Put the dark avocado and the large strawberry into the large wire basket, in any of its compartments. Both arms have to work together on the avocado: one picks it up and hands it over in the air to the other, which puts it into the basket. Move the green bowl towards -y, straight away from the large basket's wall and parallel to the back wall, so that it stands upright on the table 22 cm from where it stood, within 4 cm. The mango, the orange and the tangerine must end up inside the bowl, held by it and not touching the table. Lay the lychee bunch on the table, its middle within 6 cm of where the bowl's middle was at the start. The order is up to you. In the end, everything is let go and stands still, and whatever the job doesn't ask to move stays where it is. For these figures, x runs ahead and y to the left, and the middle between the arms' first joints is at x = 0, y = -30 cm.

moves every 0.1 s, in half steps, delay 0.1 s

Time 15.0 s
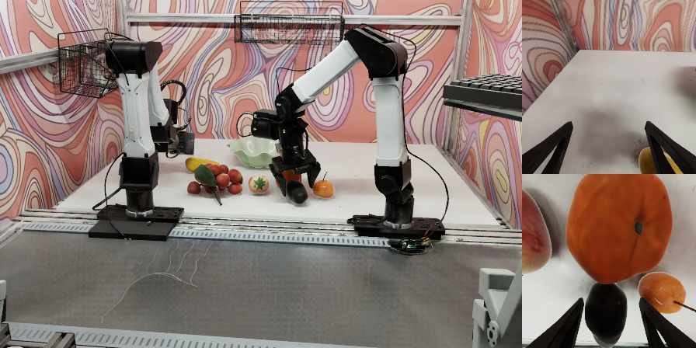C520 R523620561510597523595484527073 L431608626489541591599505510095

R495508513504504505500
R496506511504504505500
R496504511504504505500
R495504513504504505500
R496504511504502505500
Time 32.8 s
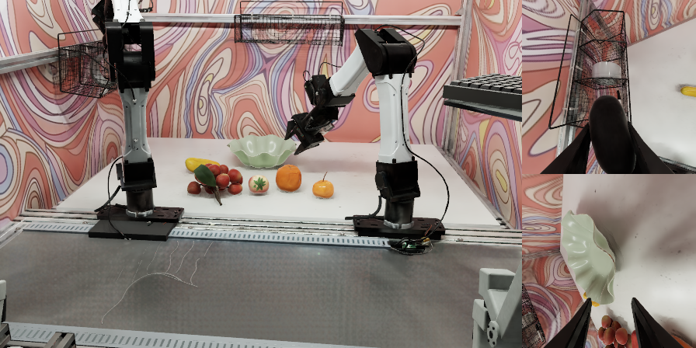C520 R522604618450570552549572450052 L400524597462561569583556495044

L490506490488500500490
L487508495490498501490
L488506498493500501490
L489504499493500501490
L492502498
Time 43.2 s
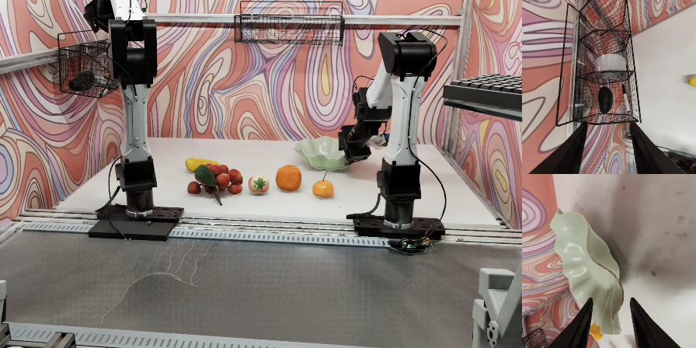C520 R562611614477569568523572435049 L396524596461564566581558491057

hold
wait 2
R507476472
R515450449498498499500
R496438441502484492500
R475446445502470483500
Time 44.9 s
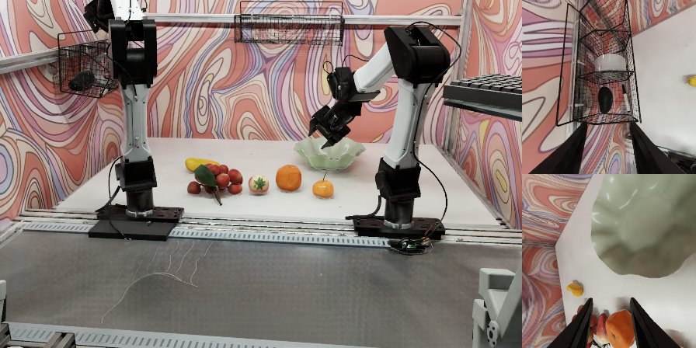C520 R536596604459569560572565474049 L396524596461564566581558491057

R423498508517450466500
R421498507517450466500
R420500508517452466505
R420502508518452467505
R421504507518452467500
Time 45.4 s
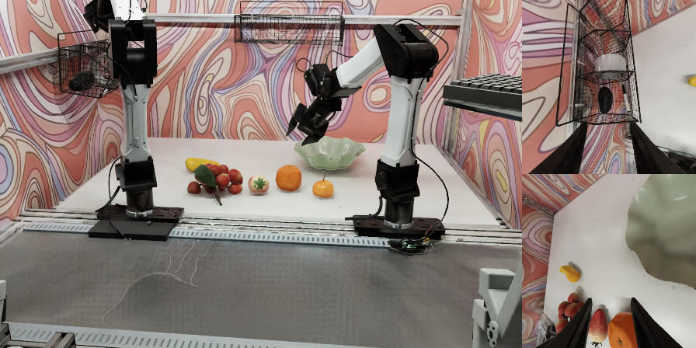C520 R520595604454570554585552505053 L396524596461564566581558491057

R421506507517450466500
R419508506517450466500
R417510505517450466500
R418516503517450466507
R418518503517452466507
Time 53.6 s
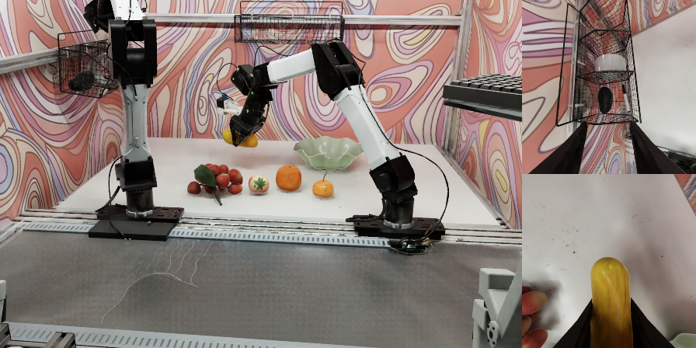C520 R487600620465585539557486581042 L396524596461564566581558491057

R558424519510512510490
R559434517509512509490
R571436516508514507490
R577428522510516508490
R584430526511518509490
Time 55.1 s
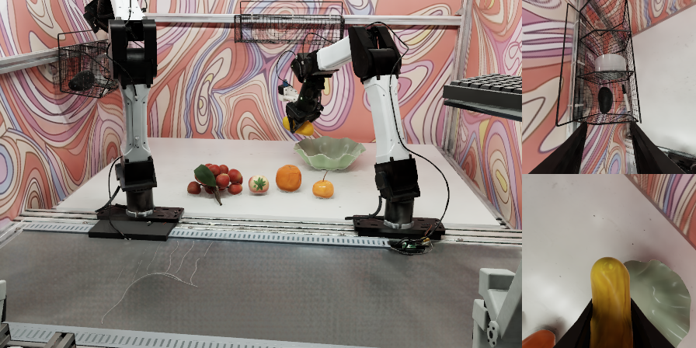C520 R530597629479586546579487560042 L396524596461564566581558491057

R572488524509518505490
R569490524509518505490
R567492523509518505490
R567496523507518504490
R567502523505518503490
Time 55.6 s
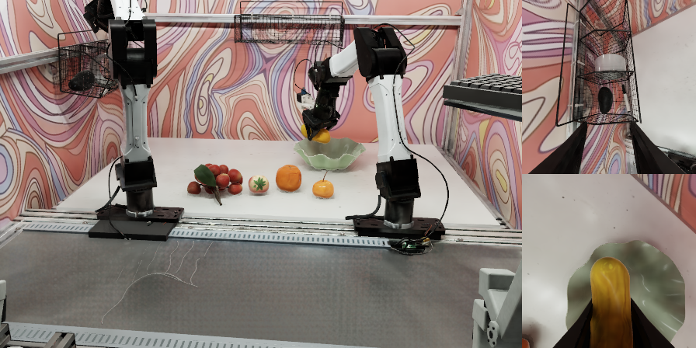C520 R544603632485587547585487551042 L396524596461564566581558491057

R566506525505518503490
R567516523504518502490
R560534519501516503490
R549544518501514503490
R533538514501510503490
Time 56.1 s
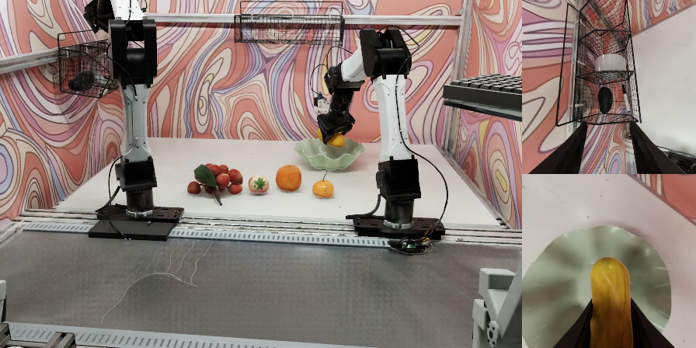C520 R556609635490587548590487542042 L396524596461564566581558491057

R520530513503506504490
R513520514505504503490
R511518513505504503490
R510520510504504502490
R509516509504504502490
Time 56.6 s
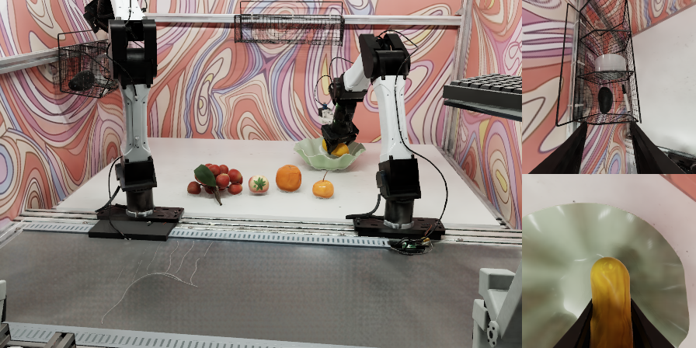C520 R558616635491588547591487541042 L396524596461564566581558491057

R509512509504504502490
R509510509504504502490
R509512509504504502490
R509514509
R510508508
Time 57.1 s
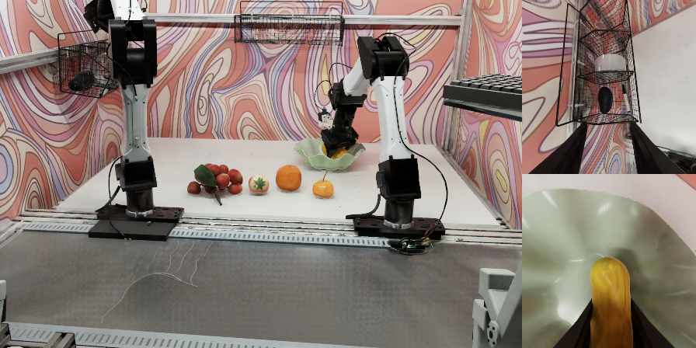C520 R558619635491588547591487541042 L396524596461564566581558491057

R510500508
R510496508504504502514
R508494507503504504513
R509496505503504504512
R509496505
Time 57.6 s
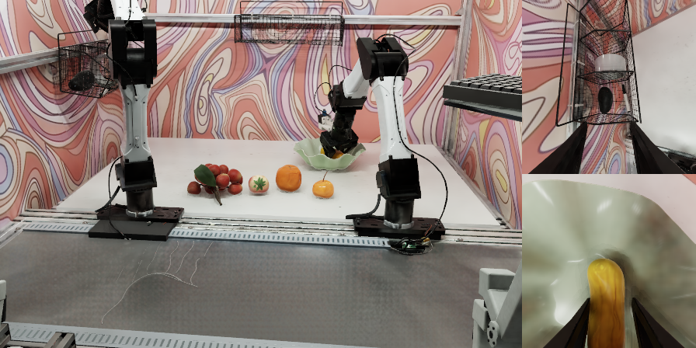C520 R558620636491587548591487540053 L396524596461564566581558491057

R507496504
R503496504
R499496502
R497496501
R499496502
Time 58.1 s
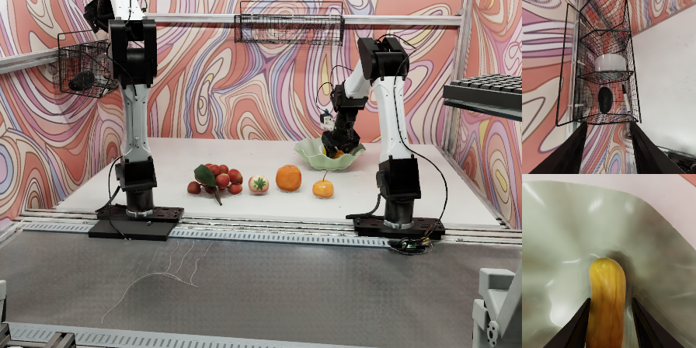C520 R559620636491587548591488539053 L396524596461564566581558491057

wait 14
R501470489 L516516493496506498500
R504442477 L533532486493510496500
R503438474 L534534484493512496500
R499424461503498499500 L537534482492512498500
R492430448 L537534482492512498500
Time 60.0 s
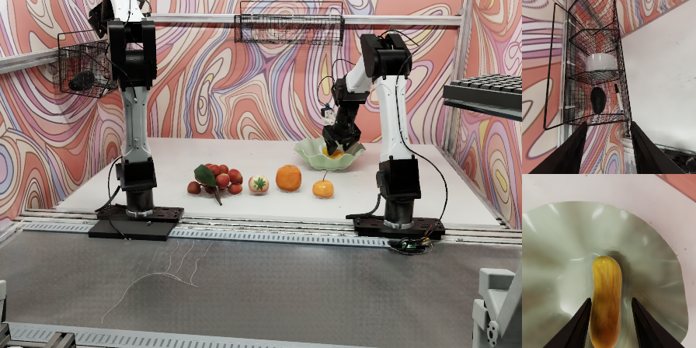C520 R559612635490586551592488538053 L400528594466567566581556485057

R489444437496496498500 L539540483490514497500
R482464426495492497500 L540548477489514496500
R468482418495488497500 L547552473486518497500
R460494412494486499500 L555558471484522496500
R456494414495486497500 L558560470484524496500
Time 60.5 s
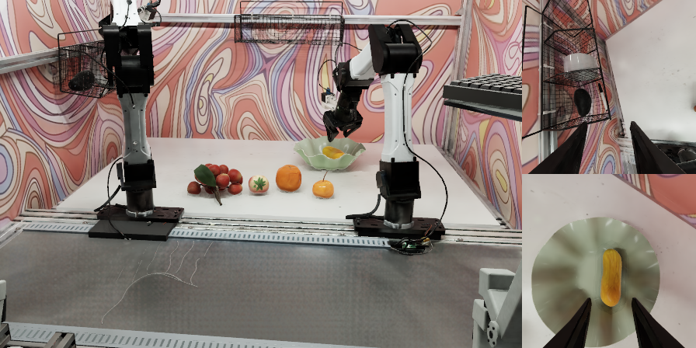C520 R556601624487585552590487542053 L410536592475571565580553472057

R458492419496486498500 L557564467481526497500
R458490422496484498500 L557566467481526497500
R460496419496484498507 L557566467480528498500
R463498418495484497507 L558568466480528498500
R461502417493484496507 L558566466480530498500
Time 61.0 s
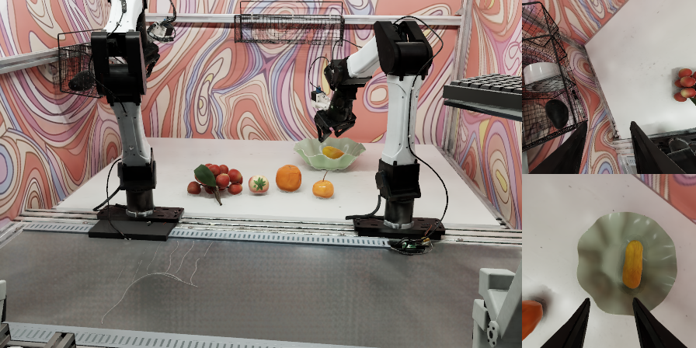C520 R547598610481584551585487551060 L421546587488577562574549454057

R460504419491482495500 L556566465479530500500
R463508418489482494507 L554566464479530500500
R465512414488482493505 L554568464479532500500
R468514414488482493508 L553568463478532502500
R468514414486480492506 L553566466480534503500
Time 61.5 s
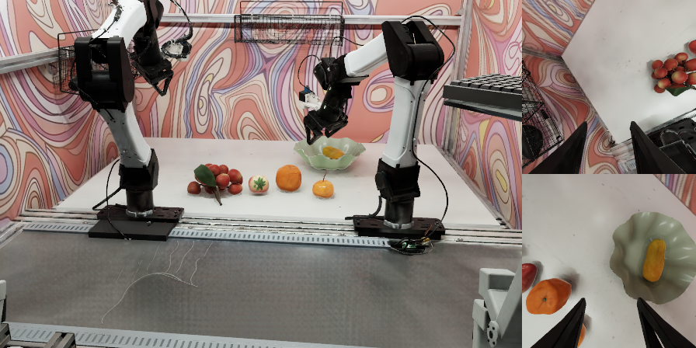C520 R538595597475585547577488563070 L433557582502583555562543434057

R470516415487480491510 L553566466480534503500
R470518415485478490507 L552566467482534504500
R471524411483478489511 L552564467482534504500
R473524412483478486508 L551562469484536505500
R473530417483478486511 L551560469484534505500
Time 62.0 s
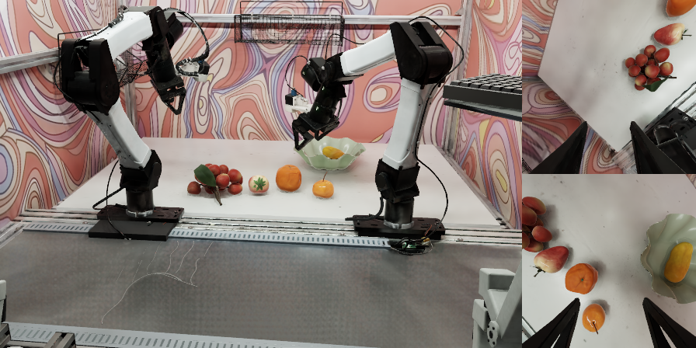C520 R530595583470588538566490575087 L445569577513589544543535417057

R474536419484476484507 L551562469483536506500
R483550447487484486505 L551564469483536506500
R490564469489492487500 L549564470484534507500
R502558485492498489500 L550566471484534509500
R500542491495498493500 L549564470484532509500
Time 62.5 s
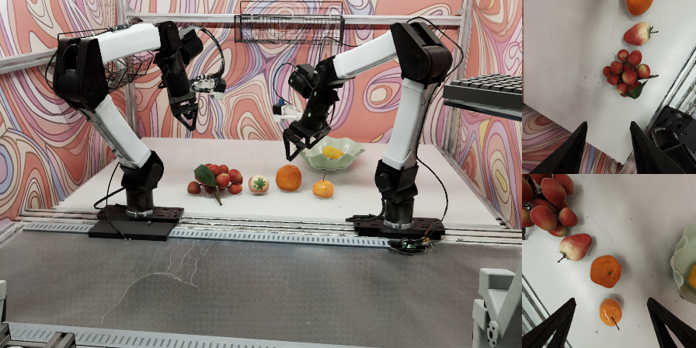C520 R525601575472591529557492581094 L456579573520592533520530407057

R500522496 L530548478486522508500
R500514496 L522546480489518508500
R501516494 L519544483492516507500
R502516492 L518546480491516509500
R504516493 L512542482491512509500
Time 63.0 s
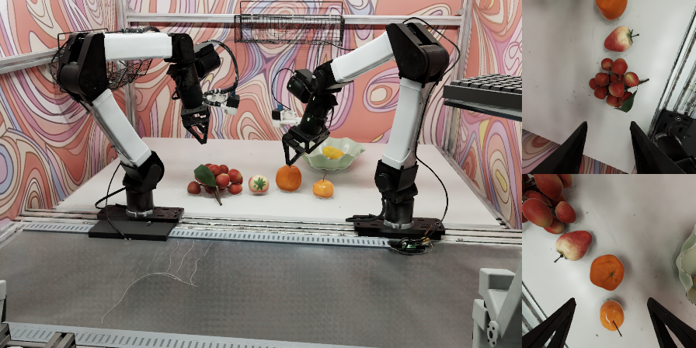C520 R525602575471591529557492582094 L464586571521594526506525403057

R503512495 L505538487492508507500
R503508499 L497536489493504505500
L494536490493504505500
L494536490492504507500
L494534490493504508500
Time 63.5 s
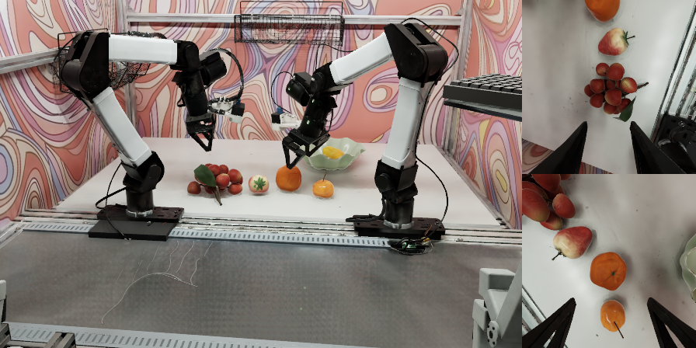C520 R525604574473592528557492582094 L466591571521595525503525403057

L494534490493504508500
L492530486493502508500
L489526487494502506500
L487520486493502508500
L485518485493502508500
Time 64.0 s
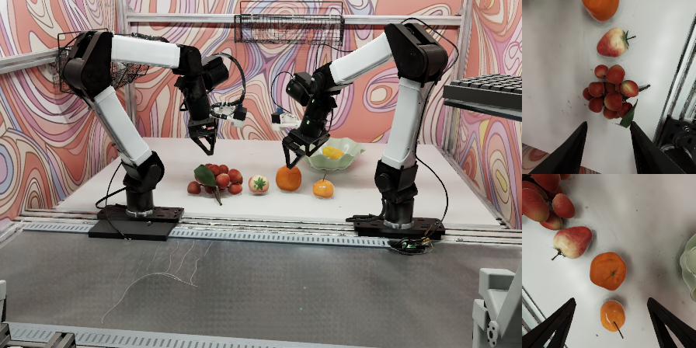C520 R525604574473592528557492582094 L467593571521595525503525403057

L485516485493502508500
L485516485493502508500
L487516486493502508500
L488512489494502506500
L491508491495500504500
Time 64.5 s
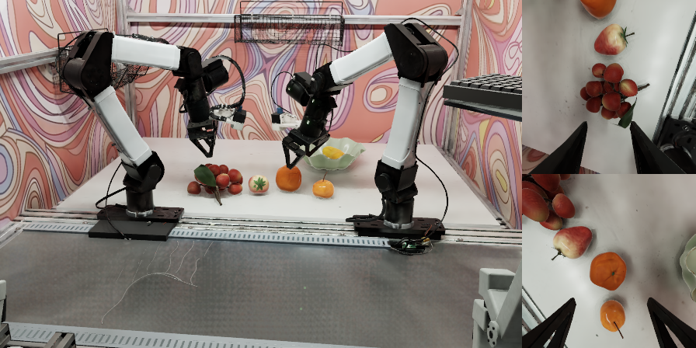C520 R525604574473592528557492582094 L466595570520595523502523403057

L492504493
L496502495
hold
hold
hold
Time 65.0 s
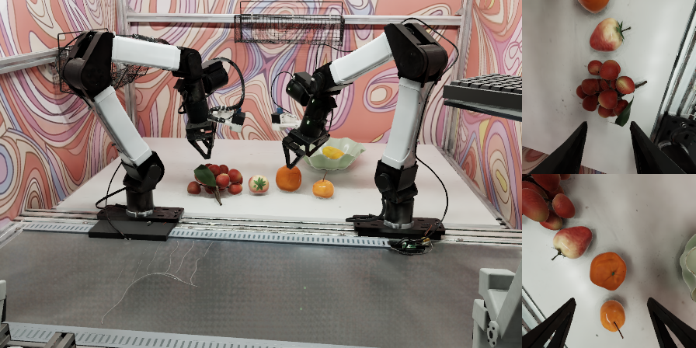C520 R525604574473592528557492582094 L465595569518596522501522402057

hold
R492520507 L508524507
R483540514 L517546511500502500500
R476556519 L521560516
R476556519 L527552522505502496500
R475542520 L529536525508502490500
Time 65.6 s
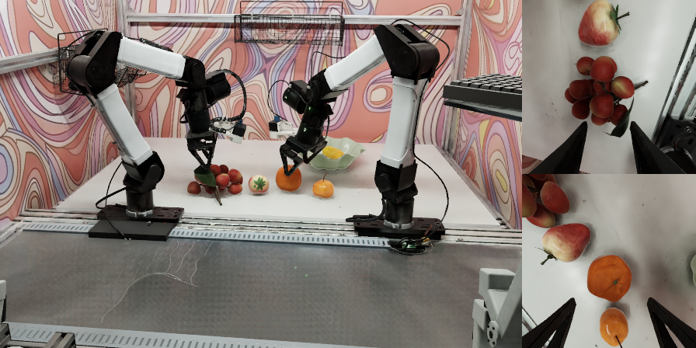C520 R523612575475593526556492582094 L465604569515597518500518402057

R478530522506500506500 L528522524509502491500
R480524519506500506500 L525512521508502490500
R485520515 L520508518507500492500
R489518512 L517506514506500494500
R490514510 L514506512505500496500
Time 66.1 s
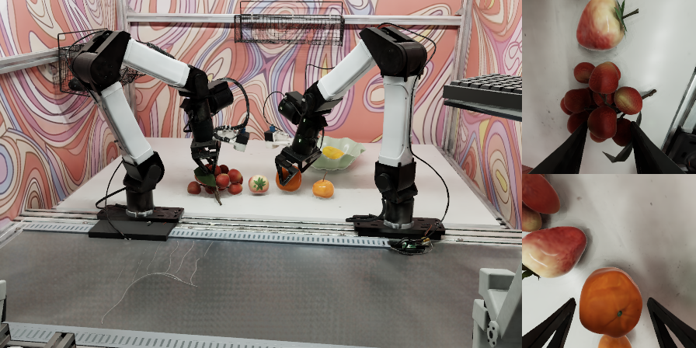C520 R521617578474593527556492582094 L468608571517597519500520402057

R491516509 L512504511505502496500
R493516508 L509500509
R494518506 L510500508
R495512504 L508498507
R496506503 L508498507
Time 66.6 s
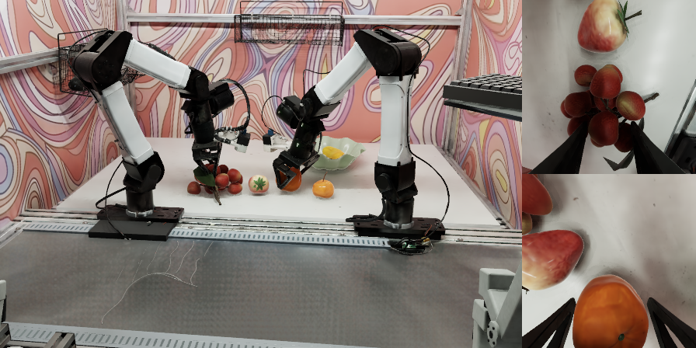C520 R519620580473592528556492582094 L468609572518596520500521402057

L506498506
L504500505
hold
hold
hold
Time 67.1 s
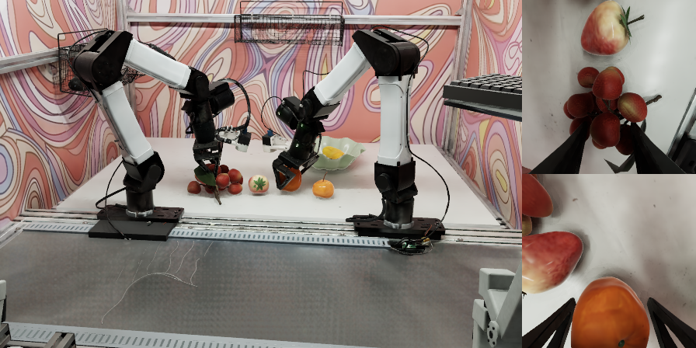C520 R519620580473592528556491582094 L469609572519596521500522402057

hold
hold
hold
hold
R501502498498500499460 L499500497500498500460
R501502498498500499460 L499500497500498500460
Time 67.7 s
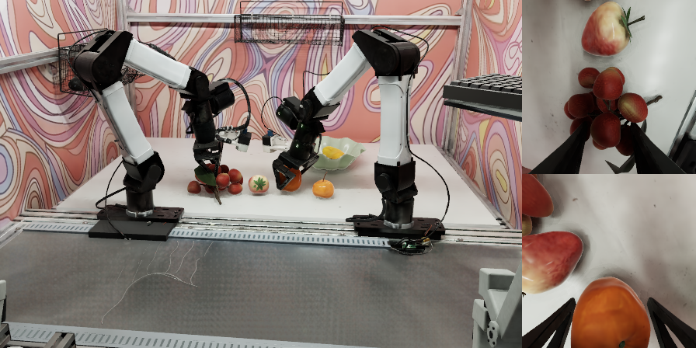C520 R519621580473592528556491582077 L469609573519596521500522402039

R501502498498500499460 L498500499500498500461
R500500500500500500460 L498500499499500502473
R500500500500500500460 L498498499499500502473
R500500500500500500460 L498498499500500500473
R515470506500506500490 L493468501500498500490
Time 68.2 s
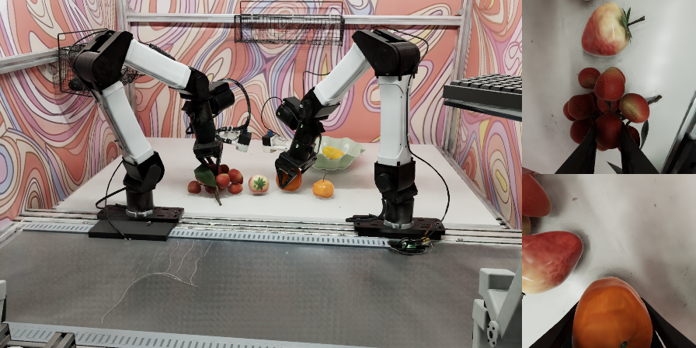C520 R519621580473592528556491582069 L469609573519596521500522402027

R529440514500512500490 L486436504500496500490
R537420528498522504490 L492432530504496497490
R539402542500534509490 L504440559509496491490
R535406552498544512490 L511468575511500492490
R537420545493548512490 L518484579510506494490
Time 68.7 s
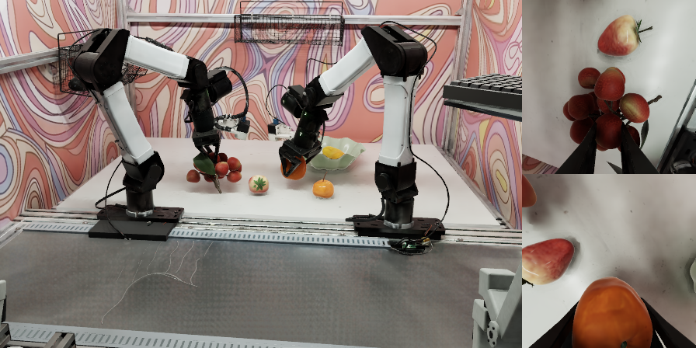C520 R523610585474591531566493575069 L468602578518596523504523403027

R537430545491550513490 L530484587511510492490
R537434545491552513490 L538476596516512488490
R536440547490554515490 L542474601517516489490
R536448547490554515490 L545474600517518489490
R537460545486556513490 L545476600515520490490
